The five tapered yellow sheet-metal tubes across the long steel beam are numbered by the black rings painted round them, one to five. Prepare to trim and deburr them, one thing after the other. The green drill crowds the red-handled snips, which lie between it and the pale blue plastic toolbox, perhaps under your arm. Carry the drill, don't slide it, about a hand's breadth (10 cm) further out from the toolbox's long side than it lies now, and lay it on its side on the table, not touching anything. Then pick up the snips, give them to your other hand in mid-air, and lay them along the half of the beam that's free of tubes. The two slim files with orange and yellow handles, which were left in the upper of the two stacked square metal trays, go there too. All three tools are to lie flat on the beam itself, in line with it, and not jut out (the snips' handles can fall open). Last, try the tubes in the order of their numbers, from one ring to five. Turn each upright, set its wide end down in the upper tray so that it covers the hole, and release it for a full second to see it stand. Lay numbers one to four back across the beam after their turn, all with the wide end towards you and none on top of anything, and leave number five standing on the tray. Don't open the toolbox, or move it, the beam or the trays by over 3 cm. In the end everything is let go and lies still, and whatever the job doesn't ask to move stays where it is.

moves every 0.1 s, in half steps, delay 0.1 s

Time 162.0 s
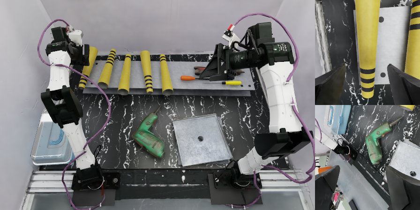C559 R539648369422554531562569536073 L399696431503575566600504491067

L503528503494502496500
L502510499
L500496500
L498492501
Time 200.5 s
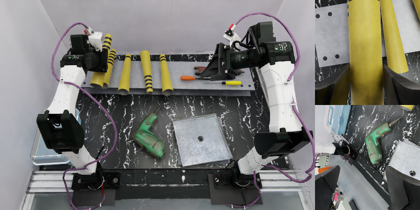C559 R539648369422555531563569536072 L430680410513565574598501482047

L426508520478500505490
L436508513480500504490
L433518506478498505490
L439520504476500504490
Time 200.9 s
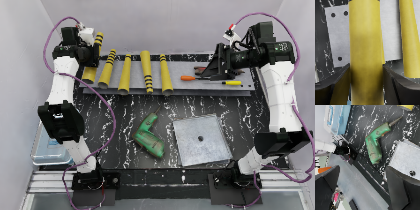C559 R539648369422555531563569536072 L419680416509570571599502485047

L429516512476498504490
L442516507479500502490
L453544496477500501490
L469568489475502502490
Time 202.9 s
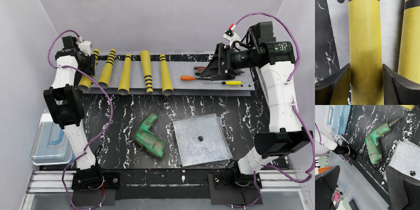C559 R539648369422554531563569536072 L405709424506582557599501488047

L495524489494502500490
L495520489494502500490
L495518489494502500490
L495516489494502500490
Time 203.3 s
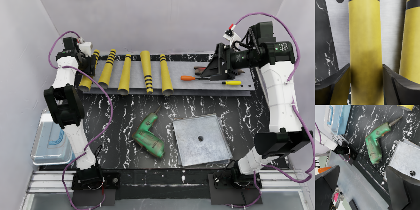C559 R539648369422554531563569536072 L405710425506582557599501488047

L495518489494502500490
L495516489494502500490
L495514489493500499490
L497510493
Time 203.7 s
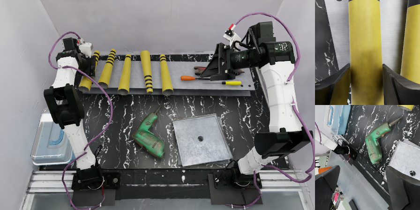C559 R539648369422554531563569536072 L405712424506583556599502487047

L500504494
L504498494
L505494496
L503494497
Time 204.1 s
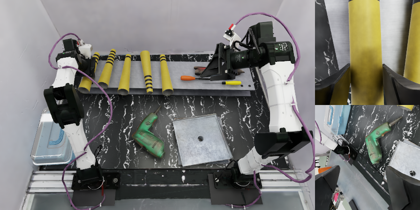C559 R539648369422554531563569536072 L404713423506584554599501487047

L503492501
L502490504
L502490504
L502490506
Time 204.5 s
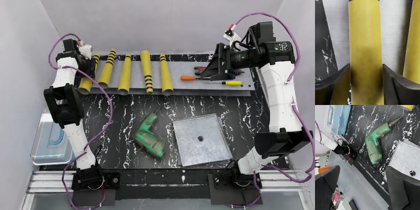C559 R539648369422554531563569536072 L405714422506585553599501487047

L500490506
L500492506
L502494504
L503498501
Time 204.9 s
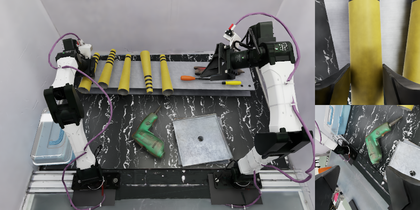C559 R539648369422554531563569536072 L405713423506584554599501487047

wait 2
L501510502501502502490
L501520502500504504490
L500526500
L498532501
L497532497
L496526500
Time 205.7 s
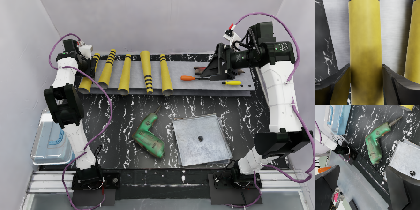C559 R539648369422554531563569536072 L404714423506584554599501487047

L496520502
L496518502
L497518499499502503525
L497518499499502503525
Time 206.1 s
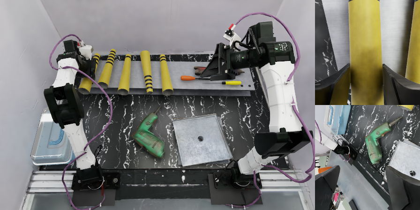C559 R539647369422554531563569536072 L404715423506584554599502486047

L497518497499502503525
L498520496496502502505
L500518494
L500514494
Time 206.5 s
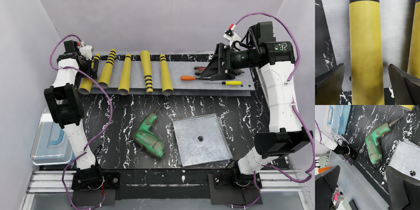C559 R539647369422554531563569536072 L404715424506583555599502486071

L500512494
L500512494
L501508497
L500488494
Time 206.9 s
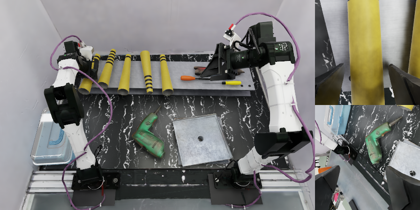C559 R539647369422554531563569536072 L404716423506584554599502485071

L500468489
L499432481
L500396474
L499362472
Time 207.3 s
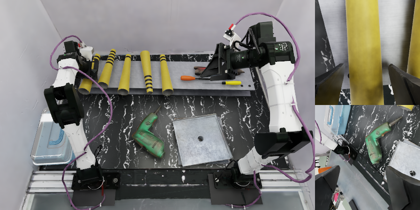C559 R539647369422554531563569536072 L405715422507585552599502485071

L501348465
L530368462504498500500
L557392461504494498500
L558428463502494499500
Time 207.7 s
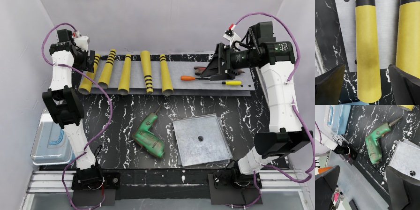C559 R539647369422554531563569536072 L405699422506583555599503485071

L578450474504492498500
L586468484506490498500
L590478489508484499500
L594474502514482498500
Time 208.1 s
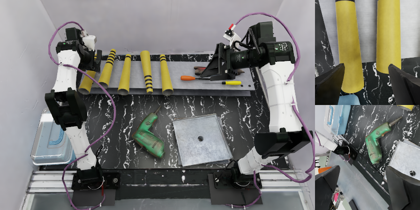C559 R539647369422554531563569536072 L416697418506585553599502486071

L593466511519480499500
L590460515523480499500
L589458517525480498500
L589460515525478498500
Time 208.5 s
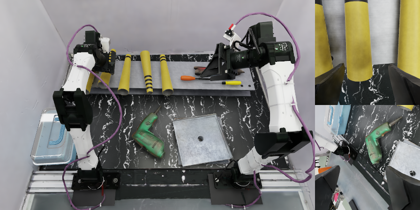C559 R539647369422554531563569536072 L431700418504584554599502489071

L587458516525478498500
L587460516524478496496
L587460516523478497500
L587466516523478497500
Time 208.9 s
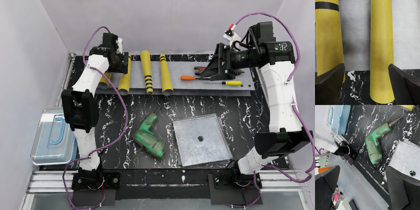C559 R539647369422554531563569536072 L446701420501581559600503494070

L587472516521478498500
L588478520520478496500
L588486524518478497500
L582488527518478497500
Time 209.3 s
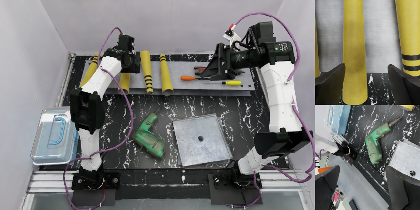C559 R539647369422554531563569536072 L460700420499578563600503499068

L573484526518478497500
L563478522518480497500
L550472521517482495500
L538472519516482496500
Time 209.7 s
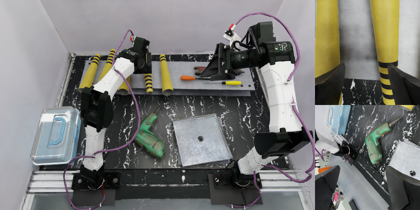C559 R539647369422554531563569536072 L472703422496576565600503504068

L530472516514484496500
L526474515512486497500
L524478510511488500500
L522480506509490501500
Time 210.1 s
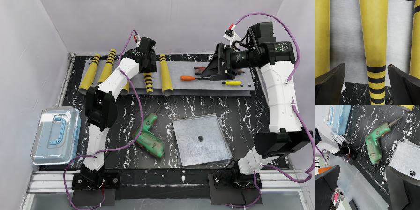C559 R539647369422554531563569536072 L477702424494573568600501508068

L519480503507490501500
L519480505506490500500
L517480504506492500500
L509482501504492500500
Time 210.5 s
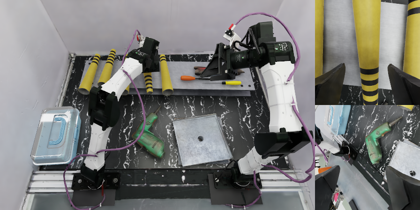C559 R539647369422554531563569536072 L480702424493572569600501509068

L506482498505492502500
L501480497505492502500
L502480499505494502500
L502480499504494500500
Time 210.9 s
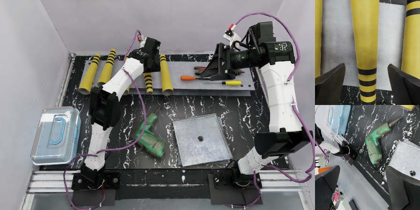C559 R539647369422554531563569536072 L481703425493572569600501510068

L502480499504494500500
L502482499504496500500
L501488497
L499496498
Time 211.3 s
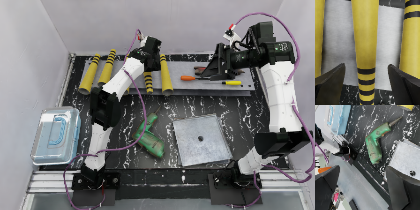C559 R539647369422554531563569536072 L482701425491571570599501512068

L497496499
L497496499
L497496499
L500496500
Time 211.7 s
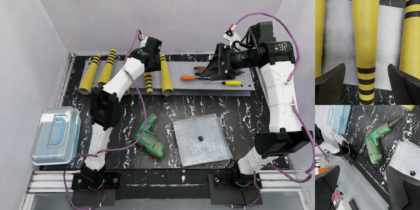C559 R539647369422554531563569536072 L481701424491571570599501512068

L500496500
L500496500
L500496500
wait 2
L498524512
L497552523
L497560525
L495576530
L497584536
L496584536
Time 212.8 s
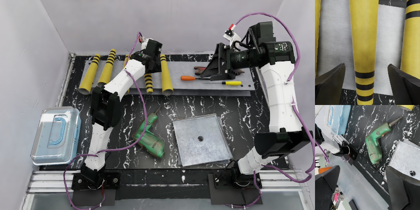C559 R539647369422554531563569536072 L482705426491570571599501512068

L494578533
L492558523
L494540518
L496530512
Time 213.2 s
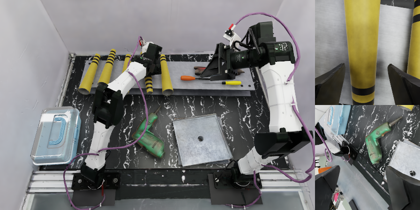C559 R539647369422554531563569536072 L482712429490570571599501513068

L496528510
L495530509
L492530508
L494530507
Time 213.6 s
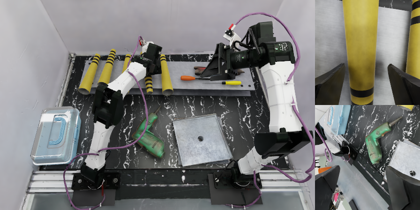C559 R539647369422554531563569536072 L482712430491569572599500512068

L495526504
L498516501
hold
L502494499500500500460
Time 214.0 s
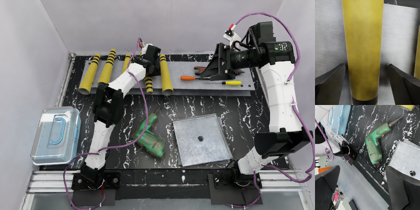C559 R539647369422554531563569536072 L481717430491571570599501511068

L503490501502500499460
L503490501502498499460
L502490499502498499460
L500490500502498499460
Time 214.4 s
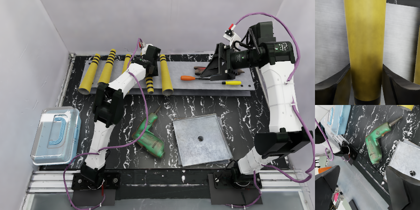C559 R539647369422554531563569536072 L481717430491571570599501511043

L500492500502498499460
R491508493506500493500 L500492500
R481516486512498486500 L500492500
R470528474523498477500 L500492500
R461532464535498468500 L500492500
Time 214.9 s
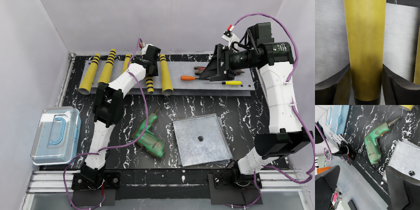C559 R538649368423556531564567537072 L481717430491571570599501511043

R463530463546502466500 L500472496
R469524472555508466500 L500452489504498498490
R479522485554512473500 L499424481506498498490
R487518499552516479500 L499398477509498496490
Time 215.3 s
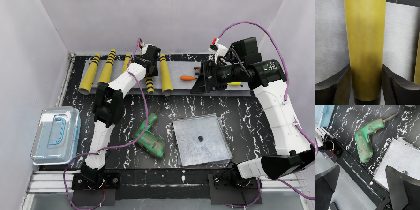C559 R530655357430561536570550551072 L481717430491571569599501512043

R491512510550518484500 L501374471511500495490
R494508511547520489500 L507352469515500494490
R494504507547520494500 L511342469519500494490
R494500502547522498500 L511346465517500495490
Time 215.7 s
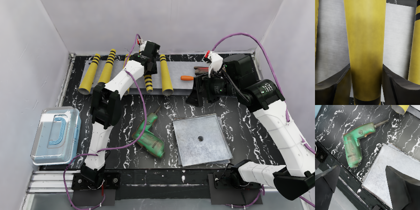C559 R527659352435558550574532559072 L480704426491570571599500513043

R498492512539520501500 L507386471514500496490
R503490512538522508500 L508396466510500492490
R505490511540524512500 L510402461506500489490
R505498502538524514500 L514394455507500486490
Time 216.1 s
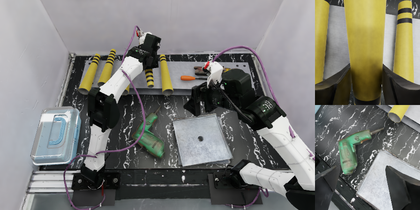C559 R526660349437550559576524560072 L482693424492567573599497513043

R502490490546524518500 L537396448506500472490
R508480492553528524500 L556408438502500458490
R509480496556532526500 L569428432496500448490
R515476500559536528500 L576446432492500443490
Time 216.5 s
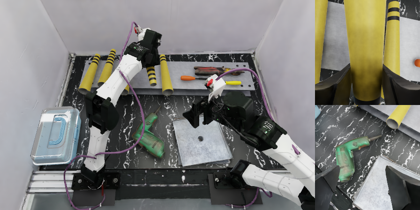C559 R525664342437533570577516562072 L487683418499568574598485515043

R518468512561540527500 L578456431486498441490
R521462519561542522500 L577466429484498440490
R523454529562542513500 L577470425480498441490
R525446535561544505500 L576470423477500440490
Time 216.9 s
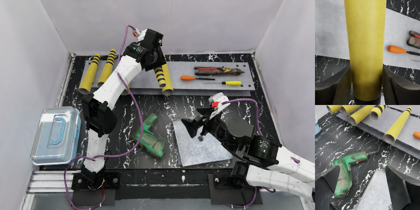C559 R525664339439511579580509560072 L495680411512570570592465519043

R525442539558542493500 L577460425477500440490
R522446537553542482500 L575454424477500440490
R520454533546540475500 L572450423476498441490
R520462527542538470500 L570448419474498442490
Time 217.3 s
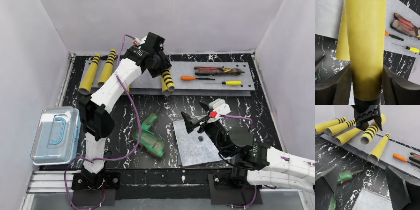C559 R525657343450491586587492549072 L503679402527574562580447528043

R523474519532534474500 L569446420472498442490
R525482513526530479500 L568446418470498443490
R523492508516522487500 L563446418468498444490
R522494506510516494500 L561444416466500445490
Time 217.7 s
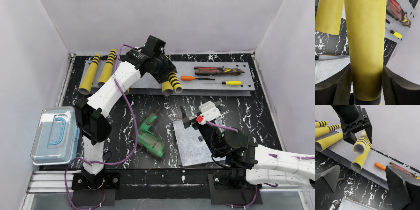C559 R524653345459483590589473536072 L510676392540575552566436540043

R517502504506512498500 L558442415465500447490
R512508504501510497500 L553442420467500451490
R510514502501508497500 L544448434474502459490
R507516501498506496500 L538452439477504464490
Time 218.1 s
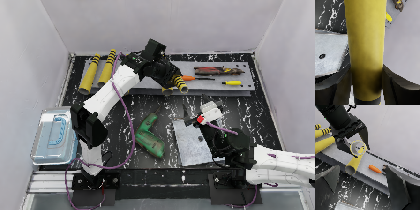C559 R526651345463480591591472531072 L516673383553574542551433554043

R504514500 L531456448478504468490
R504508500 L530458451481504471490
R503504501 L528460452485506474490
L525462455488506477490
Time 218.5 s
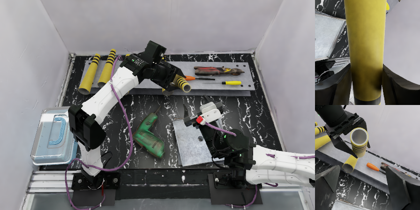C559 R527653346465481592591470529072 L519671377560573535542435564043

L522462459491508478490
L518464460492508480490
L518464460492508480490
L520464459490508480490
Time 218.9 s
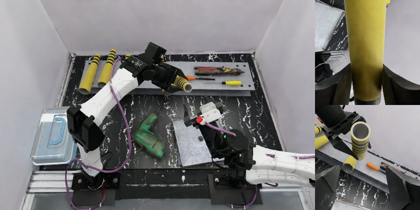C559 R527653346465481592591470529072 L520669375562571532539437567043

L520466464492508482490
L517468467496508484490
L515470472499508487490
L511472474502510488490
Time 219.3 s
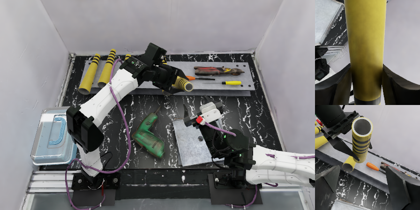C559 R527653346465481592591470529072 L521669373564571529536438570043

L512472476502510488490
L510472476502510488490
L511474478502508488490
L507482484503506492490
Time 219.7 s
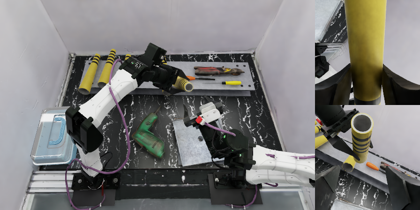C559 R527653346465481592591470529072 L522667372567569528536438570043

L506492493502504495490
hold
L502506506
L500510504
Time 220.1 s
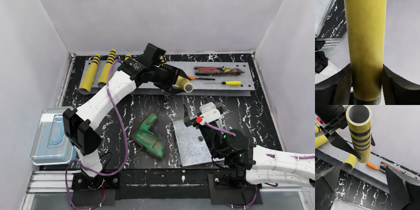C559 R527653346465481592591470529072 L522664370570566527535435568043

L498510505
L498510505
L500508504
L500508504
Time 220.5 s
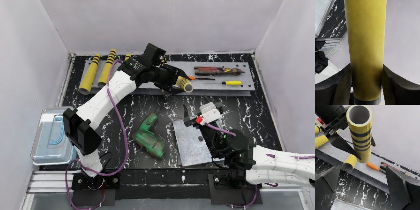C559 R527653346464481591591470529072 L523664370570566527535435568043

L500506504
L500508504
L500506504
R487484521 L500506504
R474468543 L500506504
R473464544 L500506504
R467452546 L499506503
R463456541 L499504503
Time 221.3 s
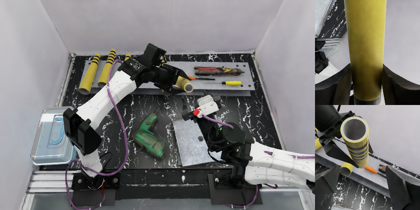C559 R525651351466482592591469528072 L523664370570566527535435568043

R472452537
R479452533502498506500
R483466518
R490474508
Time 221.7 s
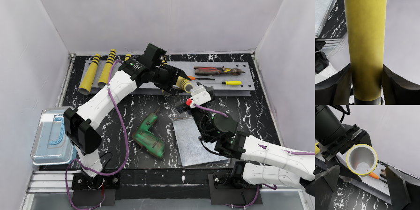C559 R521648356464483592590468529072 L523665370570566527535436568043

R497478503
R500478504
R502476504502502506500
R502476504502502506500
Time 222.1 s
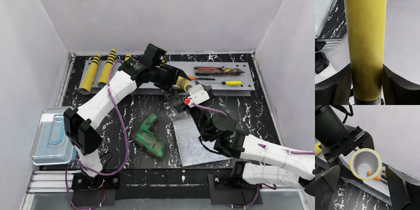C559 R520647357463483591590468531072 L523665370570566527535435568043

R502478504502502506500
R502488504
R502496504499502503460
R501500502498502501460
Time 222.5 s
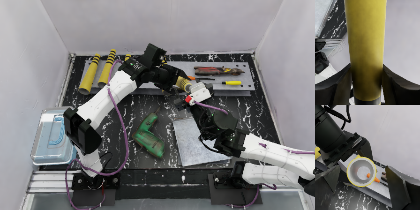C559 R520645357463482591590469530068 L523665370570566527535435568043

R502498499501502502460
R502500499500502500465
R502498499500502500466
R502498499500502500466
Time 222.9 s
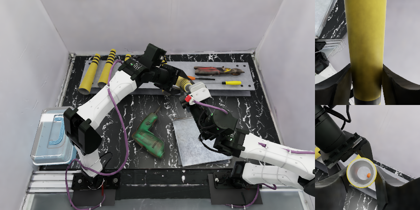C559 R520645357464482591590469530035 L523665370570566527535435568043

hold
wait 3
L500500500500500500531
L500500500500500500531
L500500500500500500529
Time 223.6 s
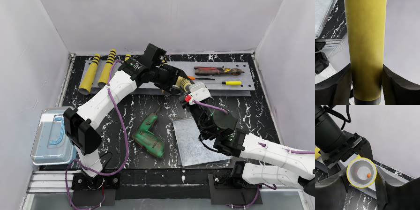C559 R520645357464482592591469529035 L523665370570566527535435568056

R502496499 L500500500500500500505
R499494498
R499494498
R499494498
R499494498 L482496503
R499494498 L465492510
R499496498 L439486514
